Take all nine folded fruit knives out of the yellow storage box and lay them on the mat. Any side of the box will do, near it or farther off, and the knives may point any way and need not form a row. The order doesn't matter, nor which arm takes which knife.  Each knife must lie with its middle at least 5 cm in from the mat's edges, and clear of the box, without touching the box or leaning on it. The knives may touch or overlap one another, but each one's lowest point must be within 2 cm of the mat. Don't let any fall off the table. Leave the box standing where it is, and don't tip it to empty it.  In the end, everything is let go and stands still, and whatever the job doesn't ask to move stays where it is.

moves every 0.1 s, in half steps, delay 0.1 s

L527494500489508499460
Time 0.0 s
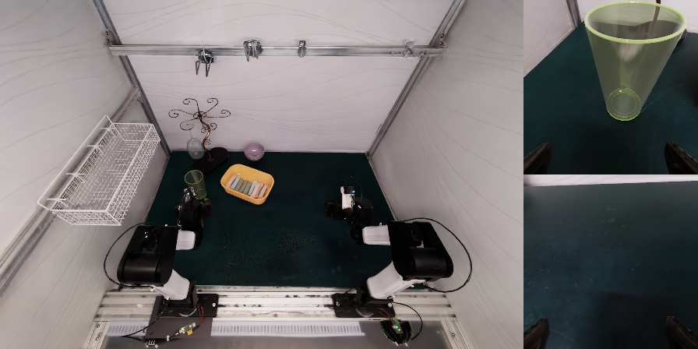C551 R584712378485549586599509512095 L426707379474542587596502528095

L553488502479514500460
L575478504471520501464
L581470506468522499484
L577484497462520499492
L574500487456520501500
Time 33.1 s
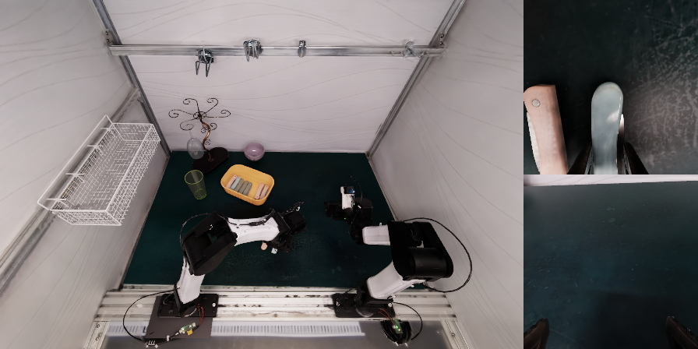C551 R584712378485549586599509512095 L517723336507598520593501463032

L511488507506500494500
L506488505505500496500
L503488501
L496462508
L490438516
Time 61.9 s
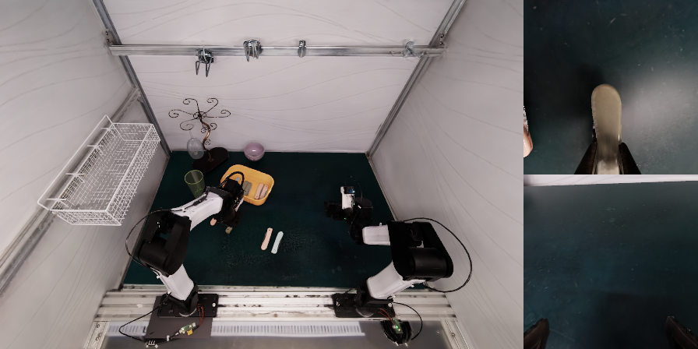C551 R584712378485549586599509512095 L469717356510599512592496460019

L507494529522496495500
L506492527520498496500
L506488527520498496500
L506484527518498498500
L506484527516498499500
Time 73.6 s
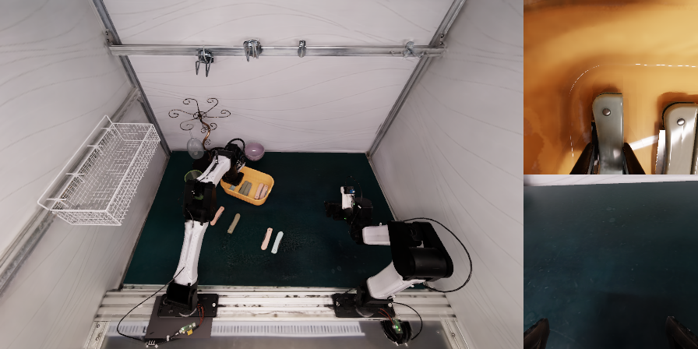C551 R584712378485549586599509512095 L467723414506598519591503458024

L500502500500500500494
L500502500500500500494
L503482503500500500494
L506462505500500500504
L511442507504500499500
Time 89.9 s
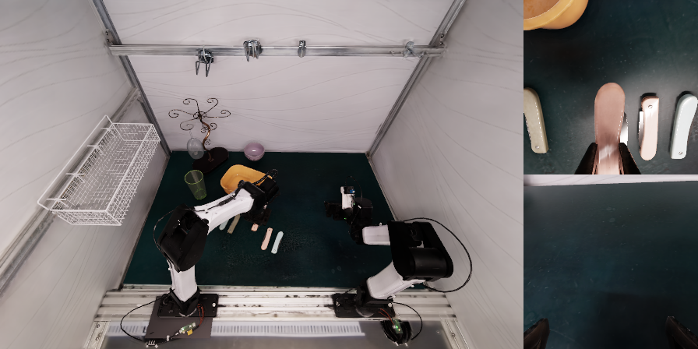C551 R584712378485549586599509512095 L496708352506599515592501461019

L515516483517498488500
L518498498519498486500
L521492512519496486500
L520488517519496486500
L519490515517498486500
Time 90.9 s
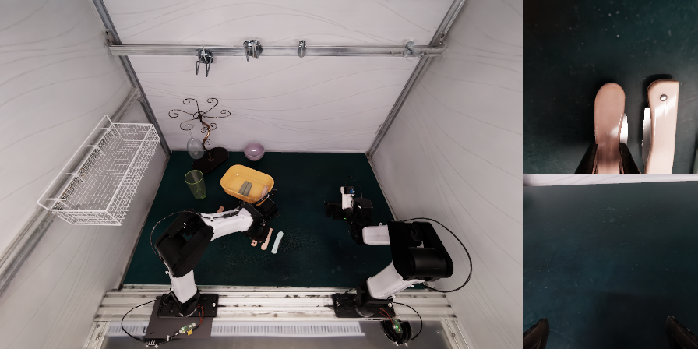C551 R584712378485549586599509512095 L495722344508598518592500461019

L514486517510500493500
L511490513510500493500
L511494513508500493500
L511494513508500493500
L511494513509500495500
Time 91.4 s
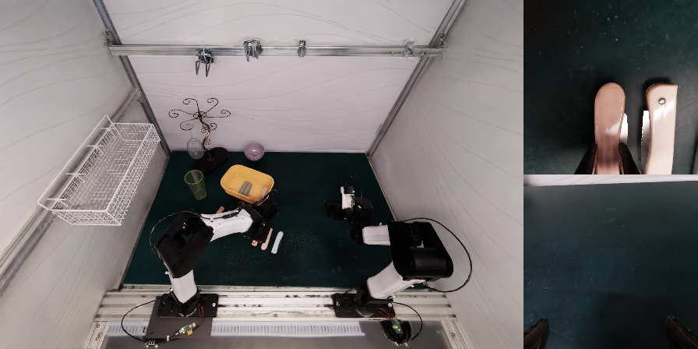C551 R584712378485549586599509512095 L496722344509598519592499461019

L511492513507500496500
L511492513507500496500
L511492513507500496500
L511492513507500496500
L511492513507500496500
L508492512507500496500
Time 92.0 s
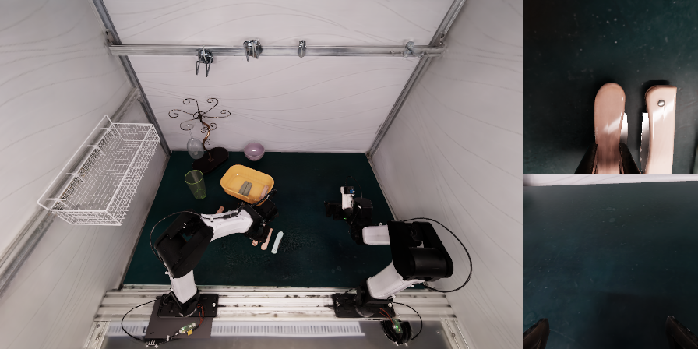C551 R584712378485549586599509512095 L496722345510597521592499461019

L502492506
L498494501
L497494499
L497494497
L497494497
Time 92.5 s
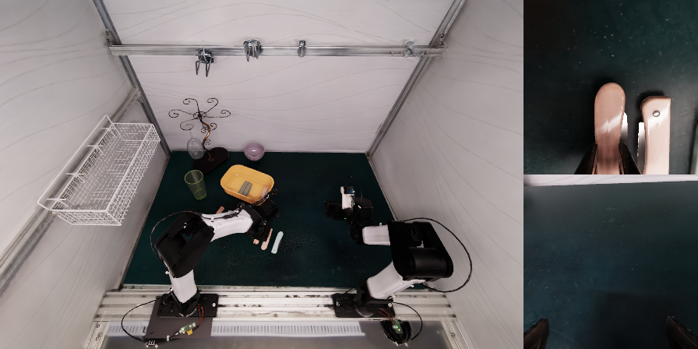C551 R584712378485549586599509512095 L497722346511597523592499461019

L497494497
L499494496
L499494498
L500494500
L502494499
L503494501
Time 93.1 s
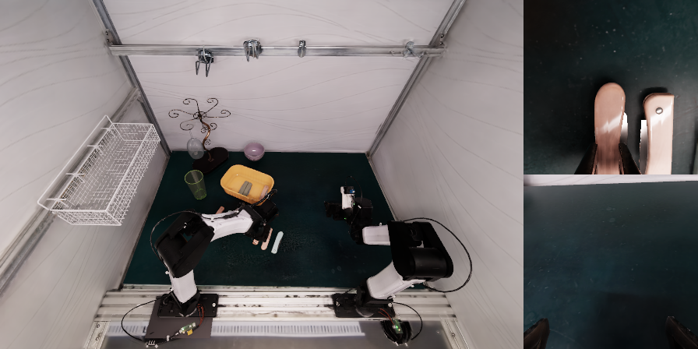C551 R584712378485549586599509512095 L497722346510597522592499461019

L503494501
L501496502
hold
hold
hold
L501500502500500500516
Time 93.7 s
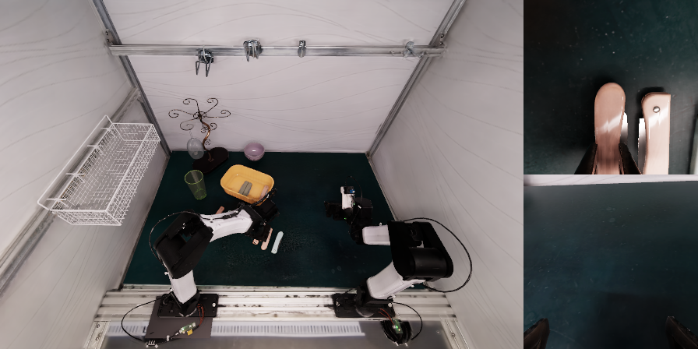C551 R584712378485549586599509512095 L497722346511597523592499461019

L500500500500500500516
L500500500500500500511
hold
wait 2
L502474508
L502446514
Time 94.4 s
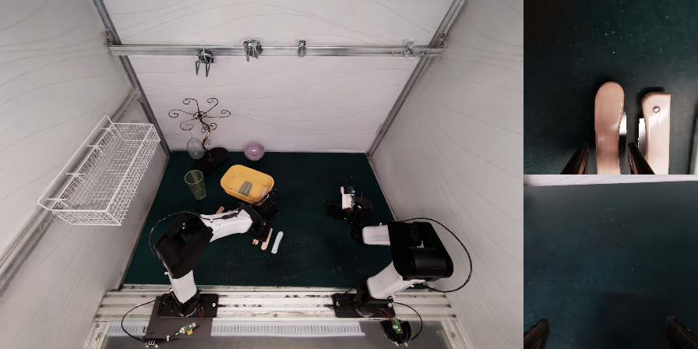C551 R584712378485549586599509512095 L497722346510597523592499461034

L506424532499500498500
L507416544499500496500
L501426550495500497500
L495438545491500499500
L496448541487504500500
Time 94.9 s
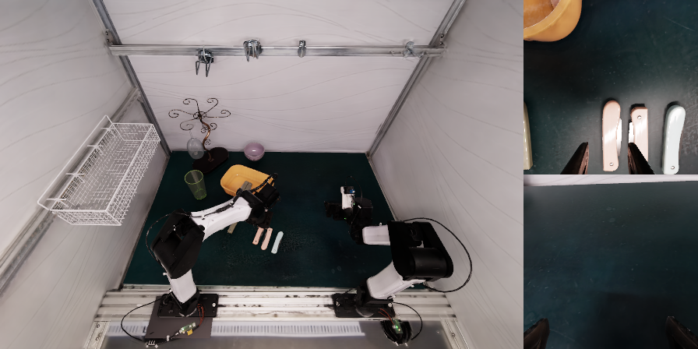C551 R584712378485549586599509512095 L499704356514595527593496463034

L498460540484504501500
L500474546482504502500
L501480550482504502500
L503490558482504502500
L505498563483506499500
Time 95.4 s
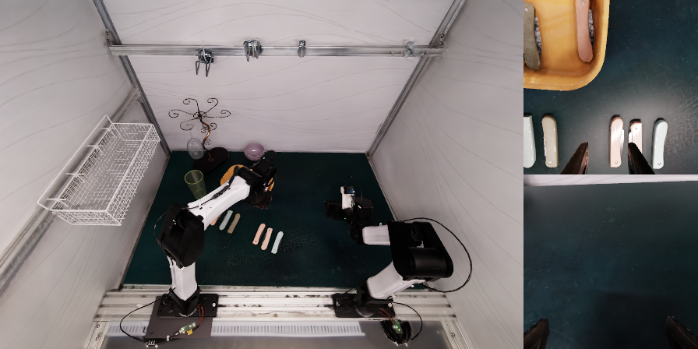C551 R584712378485549586599509512095 L500692367517595525593493464034

L504512568483506499500
L504522568483506499500
L506528572484504497500
L508530573486504496500
L508530573491506492500
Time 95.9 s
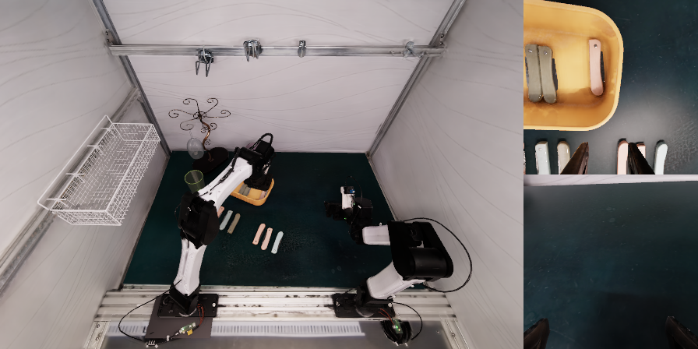C551 R584712378485549586599509512095 L501689384519596522593490464034

L508530573496506489500
L507542569500506487500
L510550572502506487500
L512576553495504491500
L516594539492504494500
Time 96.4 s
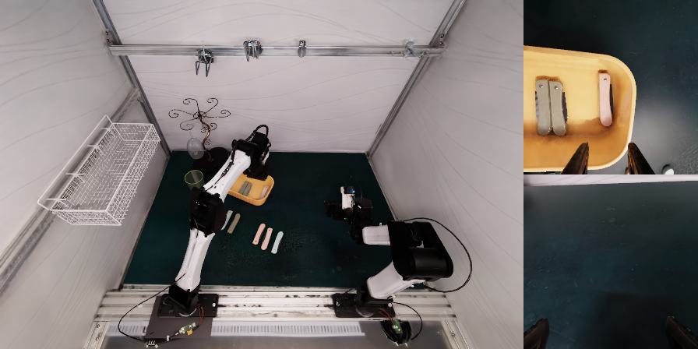C551 R584712378485549586599509512095 L501692398524594524592486464034

L514602512485504498500
L513598500484504501500
L511592495484504503500
L509576495486504502500
L510570497490504501500
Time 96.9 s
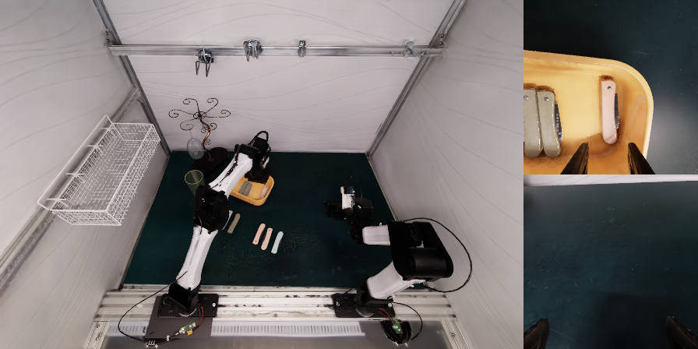C551 R584712378485549586599509512095 L501703400523595519592485464034

L508568500490504501500
L508568500490502501500
L508564500491502499500
L508564500491502499500
L508564498492502500500
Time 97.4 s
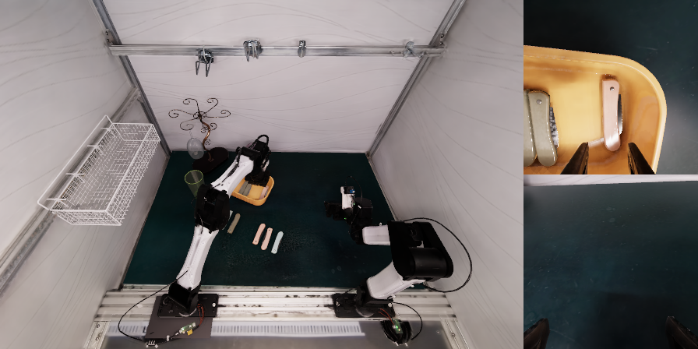C551 R584712378485549586599509512095 L501708400522596517592485464034

L510558499493502498500
L508560500491502499500
L506554498492502500500
L508546500493502498500
L508544500493502498500
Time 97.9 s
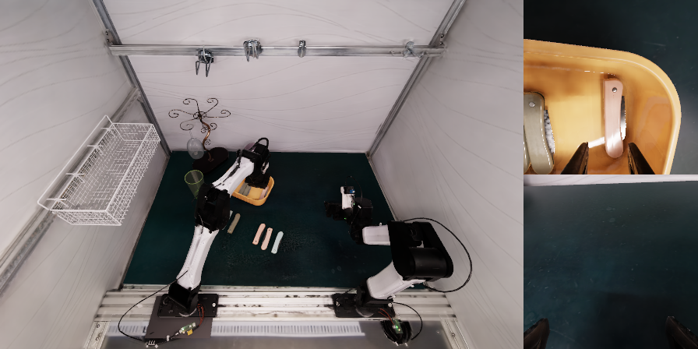C551 R584712378485549586599509512095 L501711400522596516592485465034

L506544500493502498500
L508544498491502499500
L507544496491502499500
L507538496494502500500
L504522499
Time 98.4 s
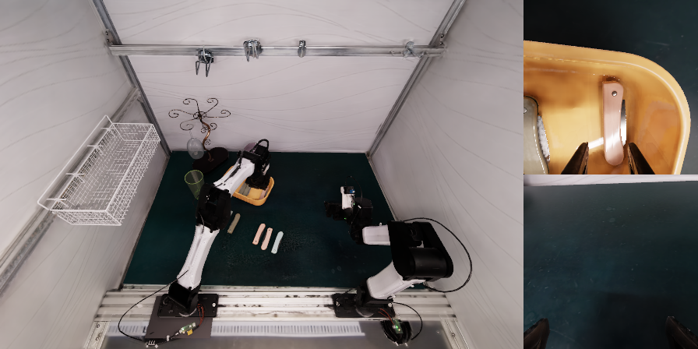C551 R584712378485549586599509512095 L502715399522597514592484465034

L502506499
hold
hold
hold
hold
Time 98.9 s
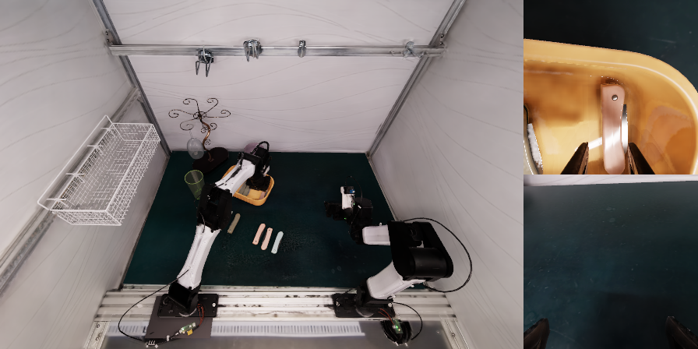C551 R584712378485549586599509512095 L502717399522597513592483464034

hold
L500496500
L500496500
L500496500
L498496501
L501504497500502500494
L505512496500502500494
L505514496
L504508499
L506502500
L507496502
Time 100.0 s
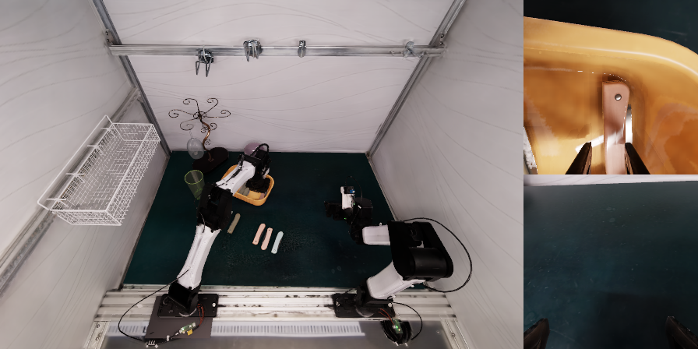C551 R584712378485549586599509512095 L501720398522597511592484464029

L507494502
L507494502
L506494500
L504494501
L503494501
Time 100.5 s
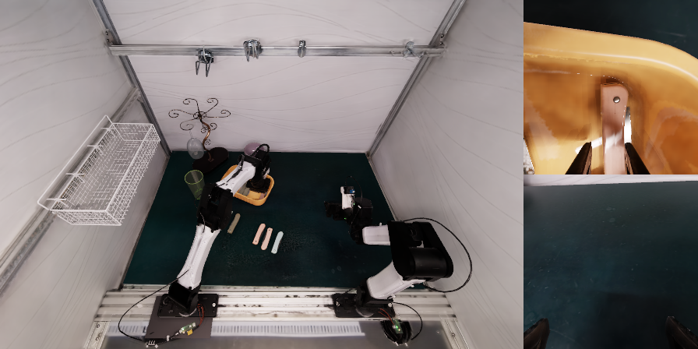C551 R584712378485549586599509512095 L502720399522597512592484464029

L502498499
L500502500
L502506499
L503510501
L503510503
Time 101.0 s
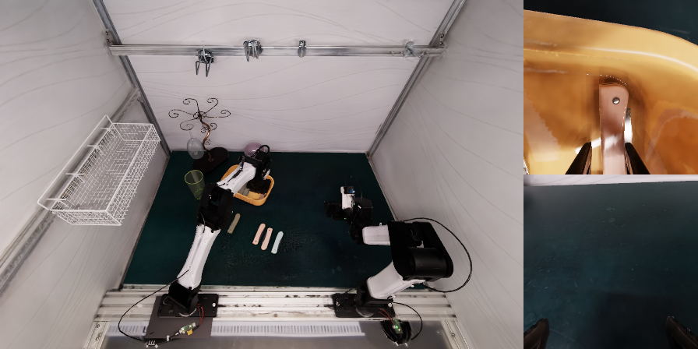C551 R584712378485549586599509512095 L502722398522597512592484464029

L503508503
L503506501
hold
hold
L497504499
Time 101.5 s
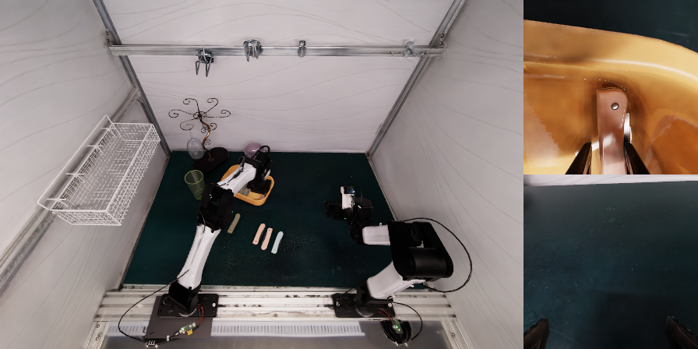C551 R584712378485549586599509512095 L503722399523597513591483463029

L497504499
L497504499
L497504499
L497502499
L497502499
L497502499
L497502499
L497502499
L497502499
L497502499498500501494
L497502499498500501494
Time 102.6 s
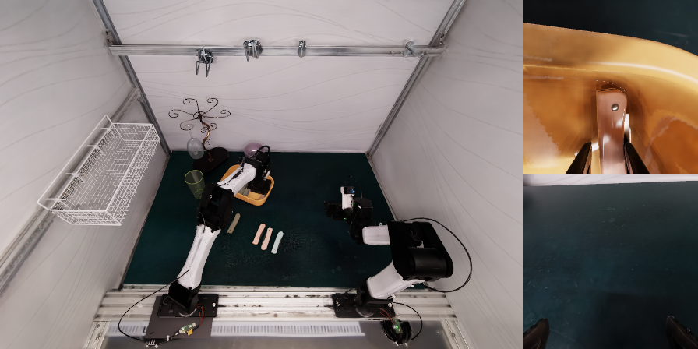C551 R584712378485549586599509512095 L503722399523596513591483463028

L497502499498500501488
L496502499499500503488
L495504497499500503489
L497504499499500503494
L497504499501500502494
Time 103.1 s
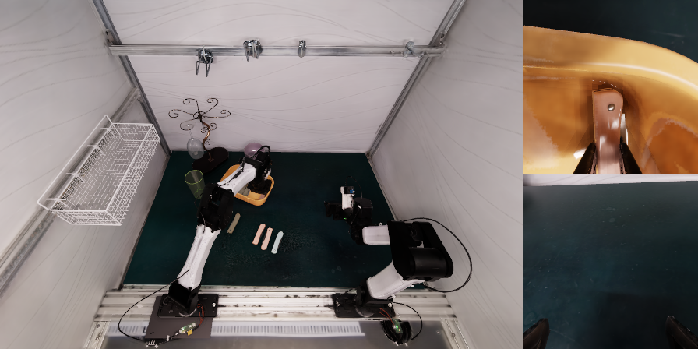C551 R584712378485549586599509512095 L504722398524596513591482463021

L495484506501500502494
L492464515501500502504
L491446519
L495438525503502497500
L488442516505502494500
